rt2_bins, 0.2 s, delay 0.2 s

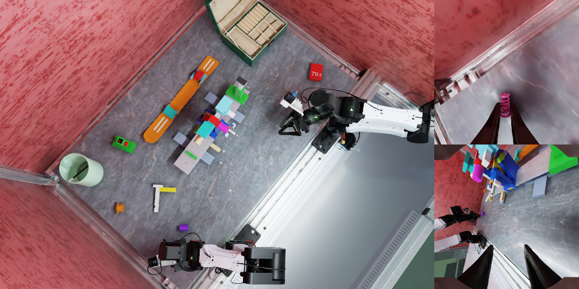R 160 -138 137, 45 73 -51, 24 -65 -72, 47. L 170 482 16, 20 47 -86, 82 -56 -12, 14. Camera 149 255 1323, 13 -16 -98, -77 -64 0

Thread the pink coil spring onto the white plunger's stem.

0 128 128 128 128 128 128 122 131 109 135 125 125 119 255
